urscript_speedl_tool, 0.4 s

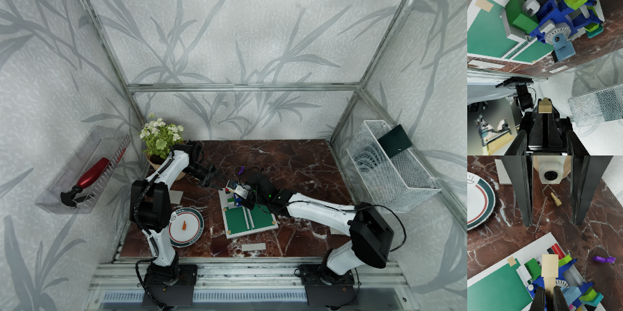R 15 738 410, -60 63 49, 39 -29 87, 9. L -55 710 434, 79 58 -18, 41 -29 87, 36. Camera 902, 0 77 64, 100 1 0

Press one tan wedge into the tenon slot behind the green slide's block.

speedl(in_tool([0.000, 0.000, 0.000, 0.00, 0.00, 0.00]), a=5) # right
rq_move(255) # right
speedl(in_tool([0.005, 0.014, 0.047, -0.04, 0.06, -0.01]), a=5) # left
rq_move(159) # left
